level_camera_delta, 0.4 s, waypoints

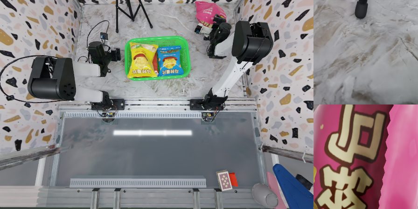R 346 606 621, 7 18 98, 9 -98 17, 81. L -283 639 471, 4 50 87, 99 7 -9, 87. Camera 693, 0 98 18, 100 0 0

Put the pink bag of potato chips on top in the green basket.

R500506499499500500499 L500500500500500500499
